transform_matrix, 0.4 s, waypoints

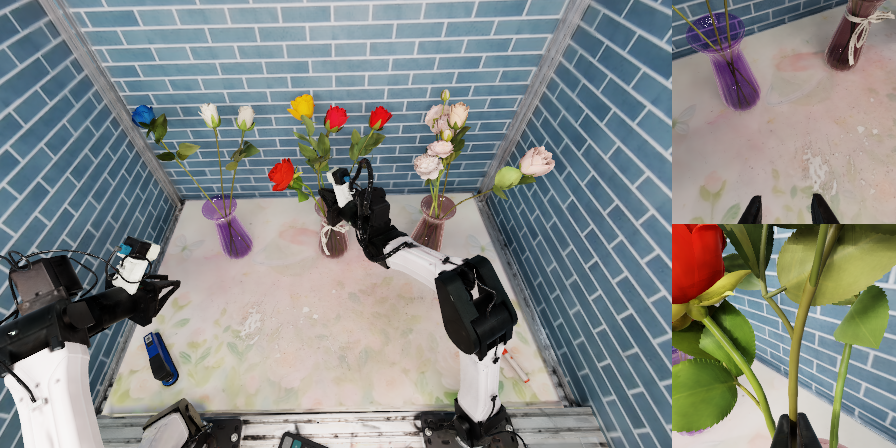R 517 7 269, 74 67 -5, 67 -74 -1, 4. L 241 321 300, 71 -35 -62, -44 -90 0, 29. Camera -60 -25 846, 63 0 -78, -2 -100 -2
right matrix: 0.048 0.674 0.737 0.517 0.026 -0.738 0.674 0.007 0.999 -0.013 -0.053 0.269; gripper: 0.004
left matrix: 0.552 -0.444 0.706 0.241 -0.274 -0.896 -0.350 0.321 0.788 0.000 -0.616 0.300; gripper: 0.029

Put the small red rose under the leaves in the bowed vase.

right matrix: 0.039 0.674 0.737 0.517 0.020 -0.738 0.674 0.007 0.999 -0.011 -0.042 0.271; gripper: 0.000
left matrix: 0.551 -0.446 0.705 0.241 -0.275 -0.895 -0.351 0.321 0.788 0.000 -0.616 0.300; gripper: 0.028
